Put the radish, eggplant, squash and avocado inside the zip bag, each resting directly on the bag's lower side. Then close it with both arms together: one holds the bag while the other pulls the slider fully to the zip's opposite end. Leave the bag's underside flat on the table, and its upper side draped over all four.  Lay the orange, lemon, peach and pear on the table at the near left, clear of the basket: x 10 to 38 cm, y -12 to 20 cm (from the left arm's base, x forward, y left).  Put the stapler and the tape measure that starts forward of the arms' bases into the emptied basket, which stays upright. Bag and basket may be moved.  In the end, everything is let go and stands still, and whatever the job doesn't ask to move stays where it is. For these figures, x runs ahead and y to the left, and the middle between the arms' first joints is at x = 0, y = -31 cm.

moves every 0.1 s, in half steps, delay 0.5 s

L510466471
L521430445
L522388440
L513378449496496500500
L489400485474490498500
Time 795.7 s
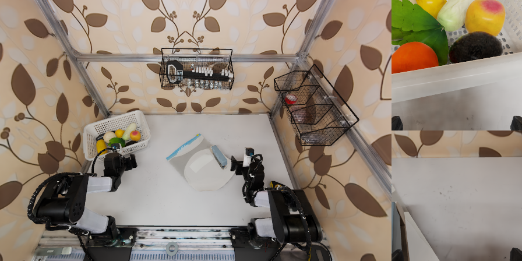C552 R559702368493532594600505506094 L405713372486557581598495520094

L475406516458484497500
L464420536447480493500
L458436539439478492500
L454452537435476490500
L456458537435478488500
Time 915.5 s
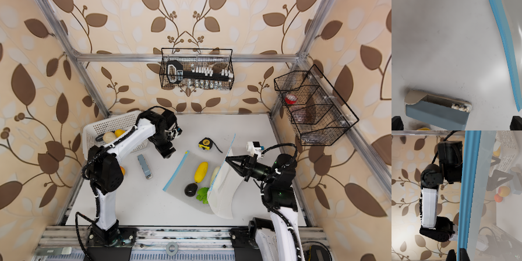C552 R529648334410503543502600498003 L457692371493599510565512425093

L414434527509528511500
L425438525509522509500
L423438523509522509500
L423444523507526512500
L413444525507528514500
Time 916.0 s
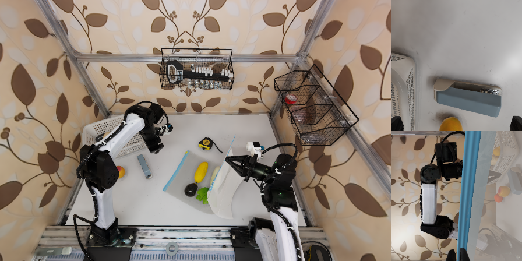C552 R529648334410503543502600498003 L445688376490599511554515417093

L425452523507522512500
L423464523505524514500
L421472523501526514500
L412474530501528514500
L424478527501522514500
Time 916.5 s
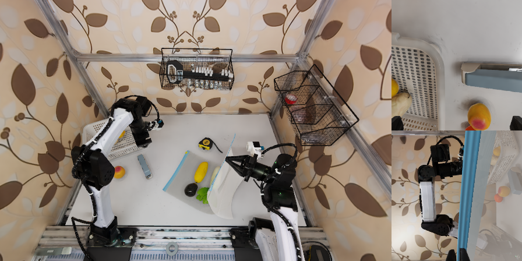C552 R529648334410503543502600498003 L431681382488598515544519412093

L425490525501524514500
L426500527501528514500
L416504533503530516500
L428504533505524514500
L428516533503524514500
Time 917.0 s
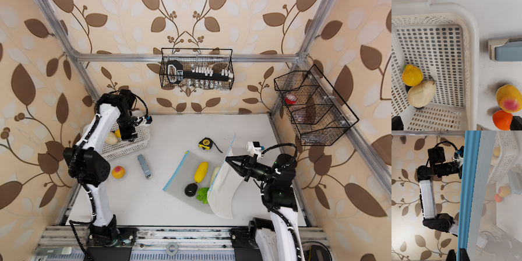C552 R529648334410503543502600498003 L417677386485597518534523409093

L432530534503526514500
L424540537503528514500
L434532532503522512500
L434530536505522512500
L436534540507524512500
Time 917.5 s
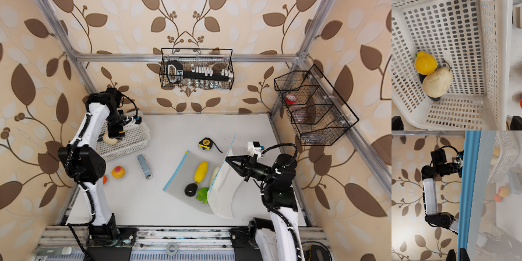C552 R529648334410503543502600498003 L404678390482596521521524405093

L432542538505526514500
L438536534505522512500
L444528534507520512500
L452520531507518510500
L456518527507516510500
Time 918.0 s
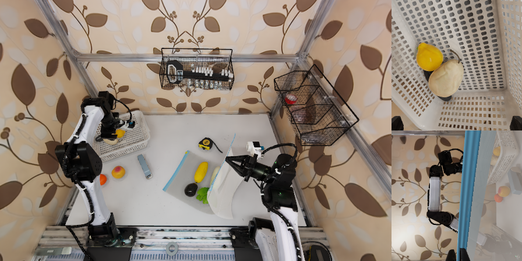C552 R529648334410503543502600498003 L391686395479595523507525403093

L457518523504514508500
L465516518504512506500
L471510518504512506500
L475508516504510504500
L477508515502508504500
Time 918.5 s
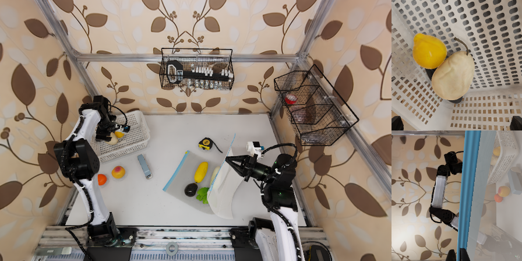C552 R529648334410503543502600498003 L383693399477594525497525403093

L477510513502508504500
L475510514502508504500
L479504511504506504500
L483500509504504502500
L488500507
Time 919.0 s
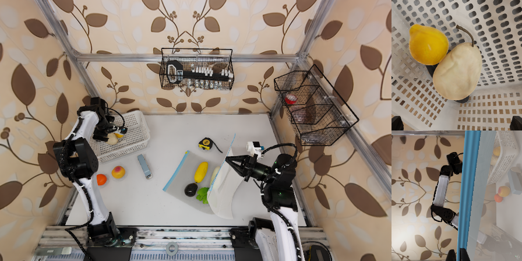C552 R529648334410503543502600498003 L378696401476593527491526404093

L490498507
L490498507
L490498505
L490498505
L494498504
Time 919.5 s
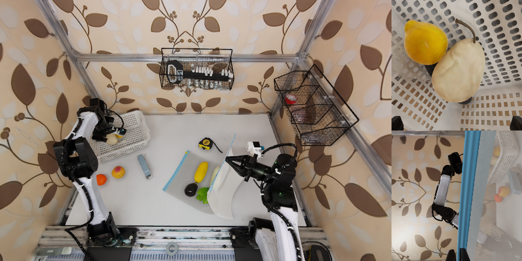C552 R529648334410503543502600498003 L376698402475593528488525404093

L498498504
L500498504
L500496502
L500494502
L500496502
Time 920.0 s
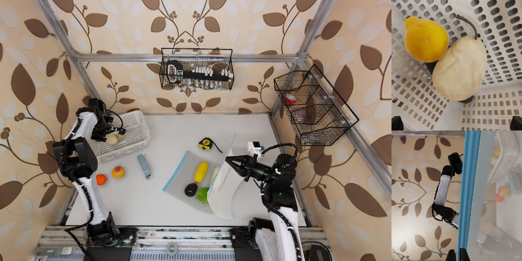C552 R529648334410503543502600498003 L375698402475593529487526404093

L500496502
L500494502
L500494502
L500496502
L500496502
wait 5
L494528506
L491556515500496500500
L491556513
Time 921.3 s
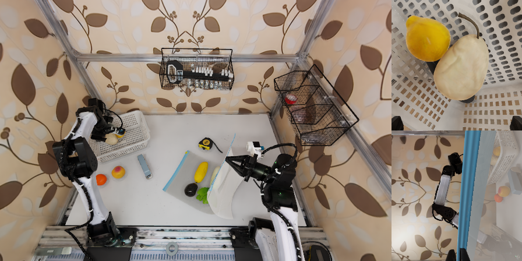C552 R529648334410503543502600498003 L374698403475592529487527405093

L489572511
L486568507498494500500
L487562509498494500500
L484560505498494500500
L484552503498494500500
L484544501
L486540499
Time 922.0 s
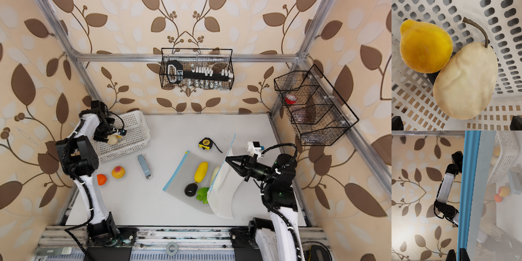C552 R529648334410503543502600498003 L373706406475592530487527405093

L488534497
L490534495
L490534495
L490534495
L490532495
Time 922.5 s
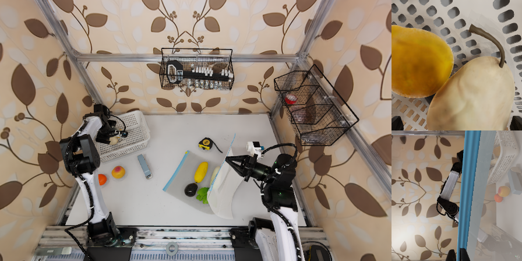C552 R529648334410503543502600498003 L372713409475592530487528405093

L490530495
L492524493
L494520492
L493518490
L493518490
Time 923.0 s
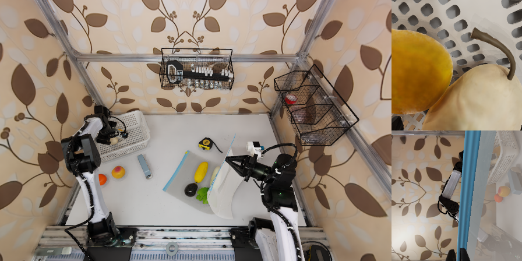C552 R529648334410503543502600498003 L371716409475592530488528405093

L493518490498496500495
L493518490498496500495
L495516490496498500492
L498510494498498500492
L500506496498498500492
L500502496500498500492
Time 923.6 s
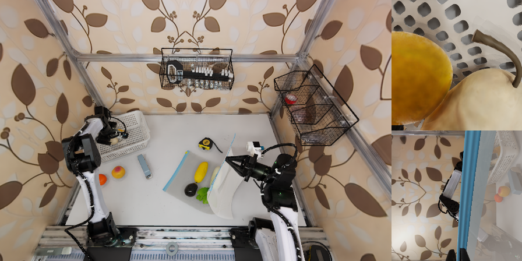C552 R529648334410503543502600498003 L371717410475592530488528405091

L500502498500500500492
L500500498500500500492
L500496500500500500492
L500496502500500500492
L500496502500500500492
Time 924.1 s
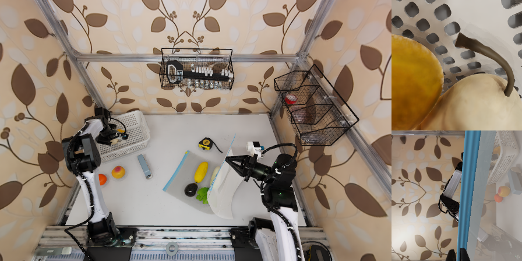C552 R529648334410503543502600498003 L370719409475592529489527404079

L500496502500500500492
L500496500500500500495
L500496502500500500506
L500496502
L500496502
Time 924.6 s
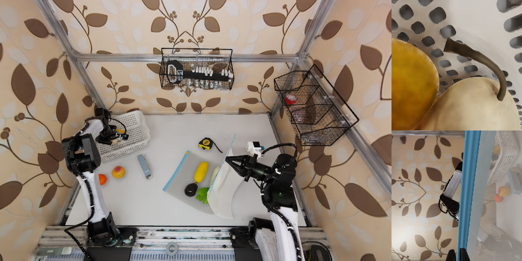C552 R529648334410503543502600498003 L370720408475593528489527404070

L500496502
hold
hold
hold
hold
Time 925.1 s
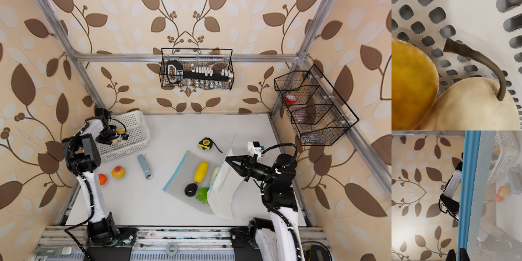C552 R529648334410503543502600498003 L370720408475593528489526404070

hold
L500478500
L500454500
L500416498
L502392494
L508376469498494500500
L515370447498490498500
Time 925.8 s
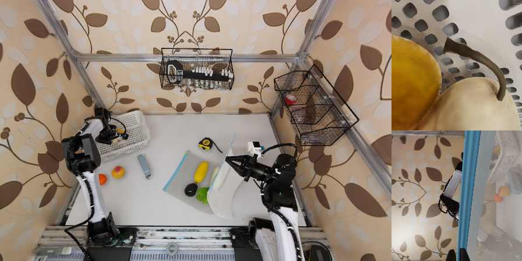C552 R529648334410503543502600498003 L370719409475593528489527404070

L526376410496480498500
L533370394500474500500
L533388390502472500500
L533418394500474500500
L534446402498476500500
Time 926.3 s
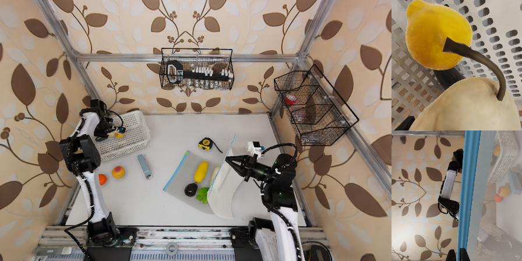C552 R529648334410503543502600498003 L370704409474593528491527404070

L534466402496476500500
L532472400498476500500
L532468400500474502500
L522472431502482502500
L522478431504482502500
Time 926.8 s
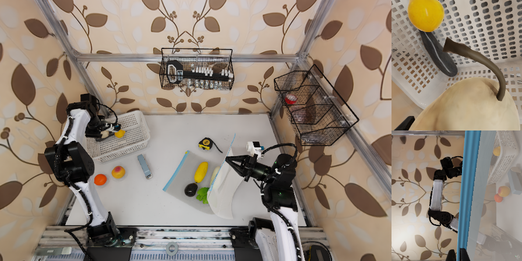C552 R529648334410503543502600498003 L374685392471592525506527404070

L523490422502482502500
L528494404500480502500
L522486433504484504500
L522490433504484504500
L521502425502480502500
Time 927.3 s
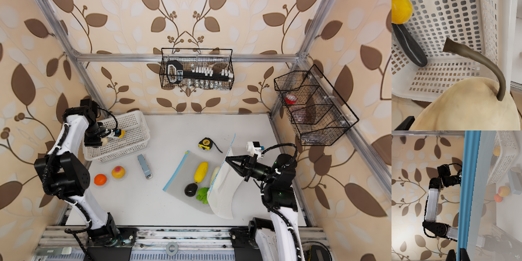C552 R529648334410503543502600498003 L379681376469593519520526405070

L528510406500478502500
L520502431502484502500
L520508433502482504500
L518522429500480504500
L525536412498478502500
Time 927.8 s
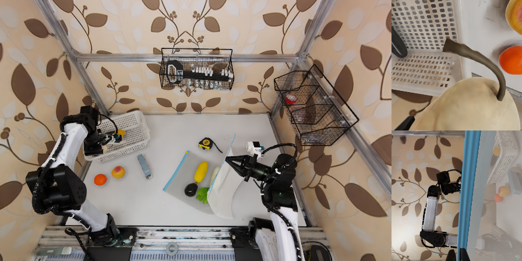C552 R529648334410503543502600498003 L383681363467593515529525408070

L516522435502484502500
L514528443504482504500
L514540443502480504500
L518558431500478504500
L511540449502484504500
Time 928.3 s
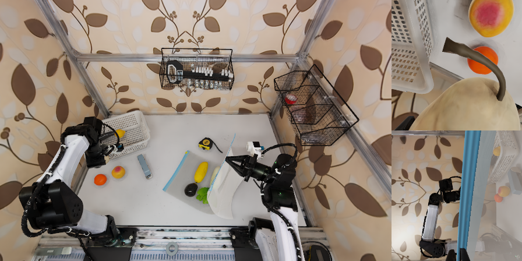C552 R529648334410503543502600498003 L388684349466593510539524411070

L509542455504482504500
L509550457506482504500
L515566445504480504500
L511576449504482504500
L508572463504484506500
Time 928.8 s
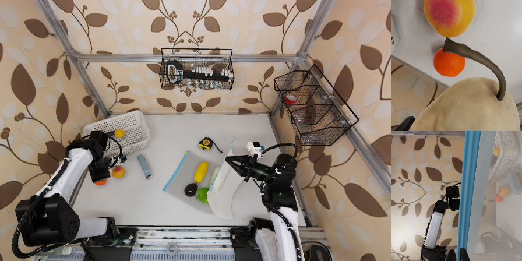C552 R529648334410503543502600498003 L392693336465594504550522416070

L502568476506488506500
L501542490506492506500
L498538496506496504500
L498536500504498504500
L498542492
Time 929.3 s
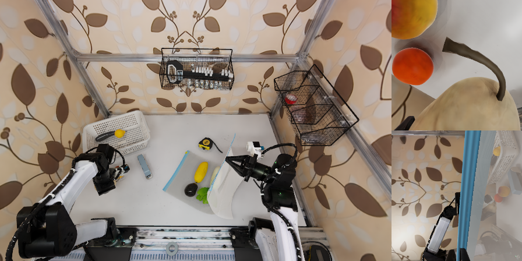C552 R529648334410503543502600498003 L394704328465593500558522422070

L497540490
L498532492
L498524492
L495522490
L497522488
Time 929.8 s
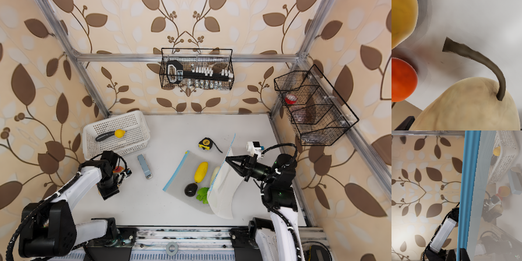C552 R529648334410503543502600498003 L395713326464593501562524425070

L497526486
L497522486
L497518486
L497516486
L497514484
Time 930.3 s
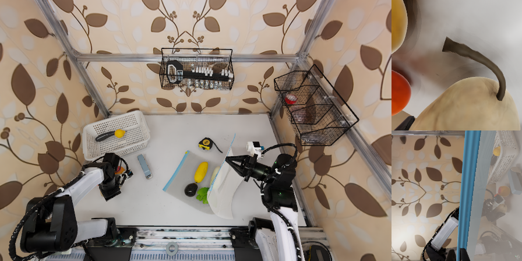C552 R529648334410503543502600498003 L395717327464593502562525426070

L497514482496502504500
L497510482496502504500
L497510482496502504500
L497508482496502504516
L497508482496502504516
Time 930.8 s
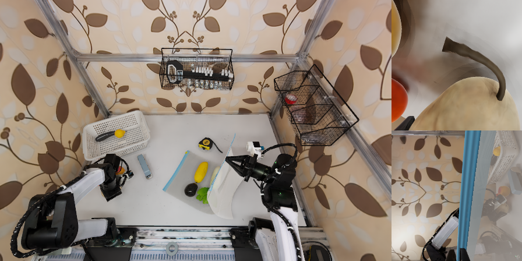C552 R529648334410503543502600498003 L395719327464593502562526426070

L497506486496502504511
L498502492
L500500496
hold
hold
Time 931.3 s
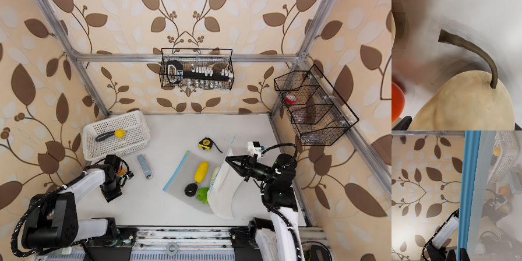C552 R529648334410503543502600498003 L395720327464593502562526426079

hold
hold
hold
L500450498
L500402498
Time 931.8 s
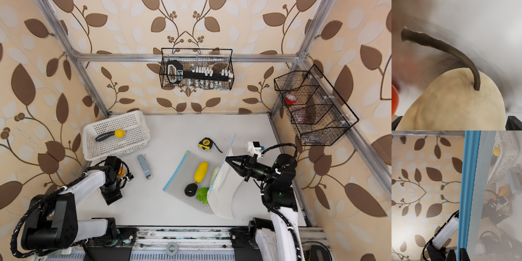C552 R529648334410503543502600498003 L394721325462593501561526425085

L499366520506494498500
L498358536510488495500
L495390552509474489500
L496418566513464485500
L495438584519458481500
L496440596527456478500
L496444596529456480500
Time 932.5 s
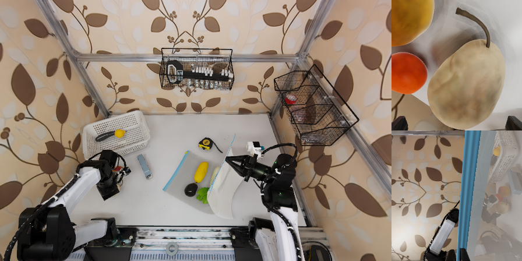C552 R529648334410503543502600498003 L394706329462592506561530427085

L498452594529458480500
L499464580525464482500
L497472580525464482500
L495472586527464484500
L493474587525466484500
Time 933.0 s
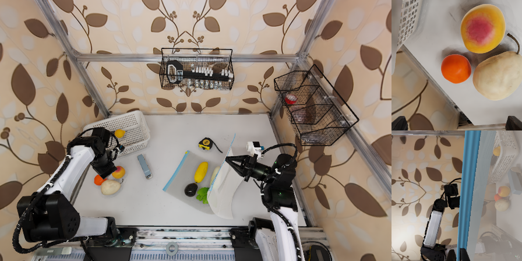C552 R529648334410503543502600498003 L392687347466593512577535447085

L494480593527466484500
L492484597529466484500
L492486597529466484500
L491492605533466484500
L489496609535464484500
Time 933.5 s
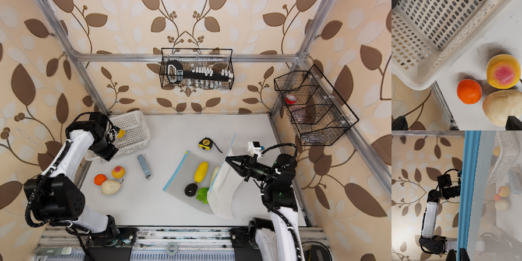C552 R529648334410503543502600498003 L392682361469594518587535466085

L488498603533466486500
L489508605535466486500
L489514607537464486500
L488514599535468486500
L488524599537466486500
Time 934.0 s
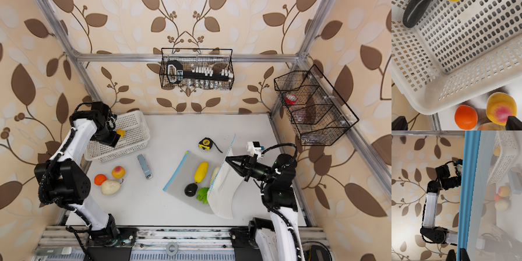C552 R529648334410503543502600498003 L391681378472593524594532490085

L490530595537468486500
L490532593537468488500
L491522573531476490500
L492522563527480490500
L491522555526482492500
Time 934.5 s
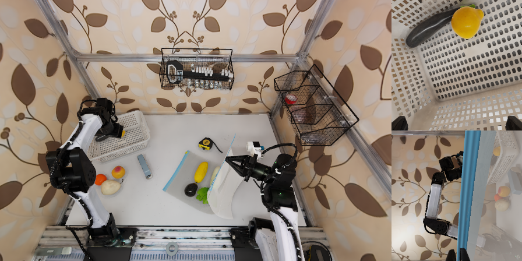C552 R529648334410503543502600498003 L389687391471591530596526512085

L493526553522484493500
L493532549518486493500
L493526545518488495500
L493520541516488495500
L494516536516490497500
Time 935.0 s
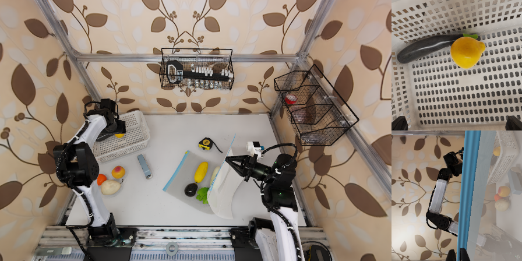C552 R529648334410503543502600498003 L388692401471588539594519529085

L492516537514490497500
L490516535514490497500
L490514533512490497500
L490510529512494499500
L492504525510496499500
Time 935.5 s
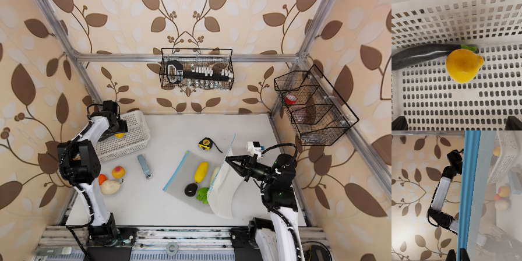C552 R529648334410503543502600498003 L388697405471587541592515535085

L491500523510496501500
L491502521508496501500
L491502521508496501500
L491502517506498500500
L495500512
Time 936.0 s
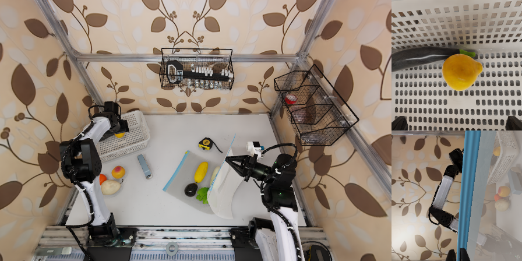C552 R529648334410503543502600498003 L388700407470586542591512539085

L499496508
L500494506
L500494504
L500496502
L500496502
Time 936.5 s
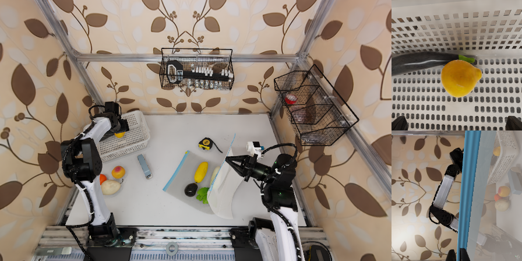C552 R529648334410503543502600498003 L387700409470585543591512541085

L500496502
L500496502
hold
hold
hold
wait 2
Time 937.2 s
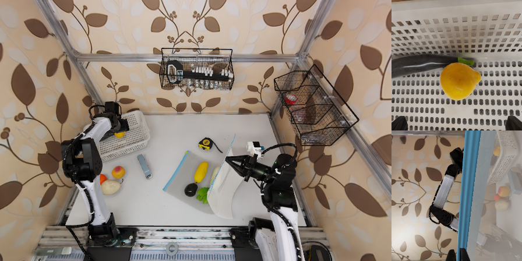C552 R529648334410503543502600498003 L387700410470584545591511541085

L495528510504494494500
L487556521505488488500
L487556521505488488500
L485562521507488488500
L490550525509490487500
L492544527511490487500
L491548521507492492500
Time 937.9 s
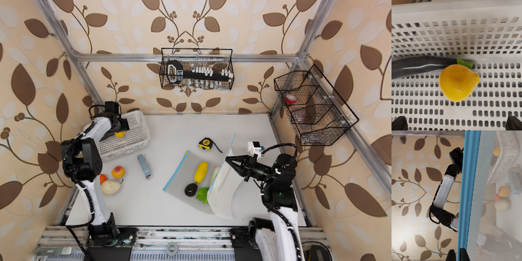C552 R529648334410503543502600498003 L387702411471584545590509542085

L493540518506494494500
L493530518504498498500
L495522516
L495514516
L493510514
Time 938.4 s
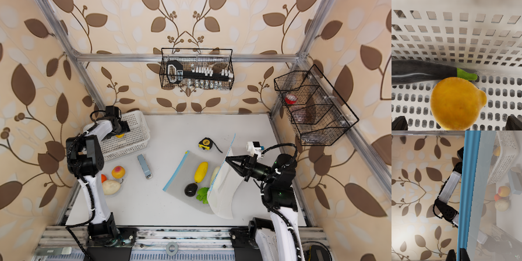C552 R529648334410503543502600498003 L384712414473585545588502548085

L493508514
L493512514
L495512512
L497510510
L499504508
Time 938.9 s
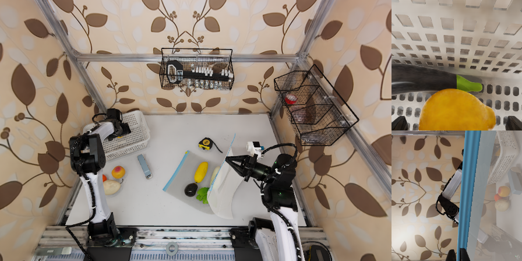C552 R529648334410503543502600498003 L383719417474586545587501549085

L499500508
L498498506
L498500506
L498500504504500500495
L498500504502500500495
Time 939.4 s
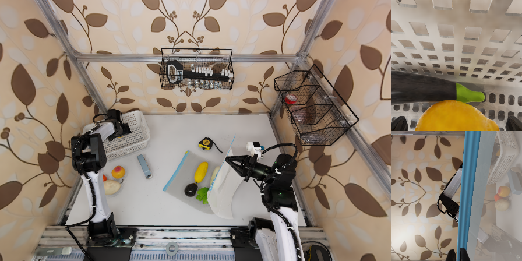C552 R529648334410503543502600498003 L382721418474585545587500550085

L498502502502500500492
L500502500500500500492
L500502498500500500492
L500504498500500498492
L500504498500500498492
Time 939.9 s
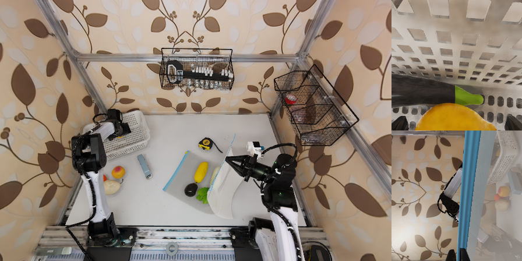C552 R529648334410503543502600498003 L382721419474585546587499550081

L500504496498500500492
L502504496498500500492
L502504496498500500492
L502504496498500500492
L502504496498500500492
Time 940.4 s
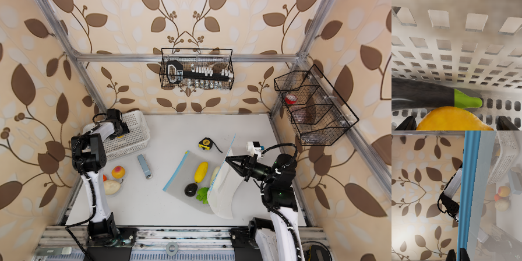C552 R529648334410503543502600498003 L382720420474584547587499550066

L502504496498500500492
L502504496498500500495
L502504496498500500506
L502504496
L502504496
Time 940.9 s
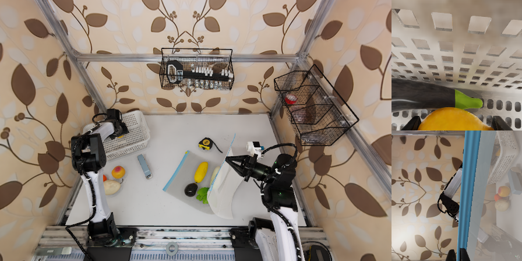C552 R529648334410503543502600498003 L382720419474584547587499550060

L502504496
L502504496
L500504496
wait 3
L500478496
L502454494
L503414488
L505376482
L510340469
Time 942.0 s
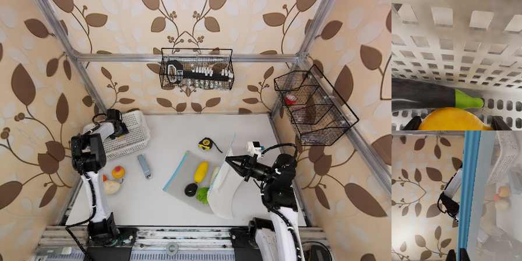C552 R529648334410503543502600498003 L382721419474585547587499550059

L507352484510498501500
L513344479514498503500
L522352461512498501500
L534350438508500501500
L540360427510500501500
L541384421508498501500
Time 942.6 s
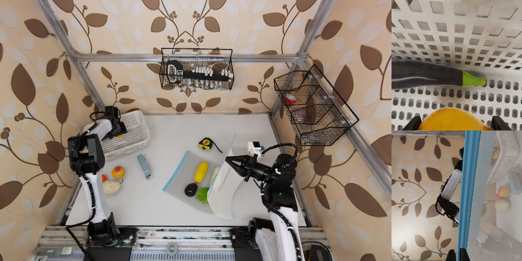C552 R529648334410503543502600498003 L382713414475588541587501550059

L537414422506498502500
L523444446
L523456444504496502500
L526456438506496504500
L535454424508496503500
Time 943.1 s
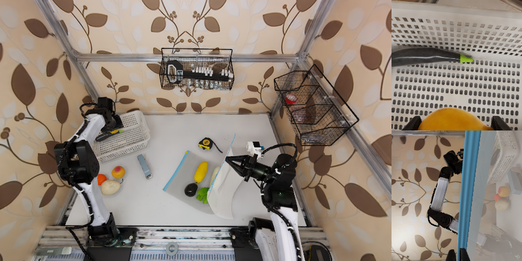C552 R529648334410503543502600498003 L388690405475586545587499549059

L527446448512498503500
L525452450514496501500
L525466444512496501500
L534480428508496501500
L525470452512498501500
